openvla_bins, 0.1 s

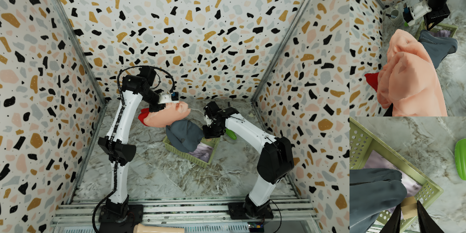R 187 109 876, -11 47 88, 98 -9 17, 30. L -42 -46 777, 52 32 79, -1 93 -37, 12. Camera 875, 0 -64 -77

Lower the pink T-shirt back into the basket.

128 128 128 128 128 128 0 128 128 128 128 128 128 0
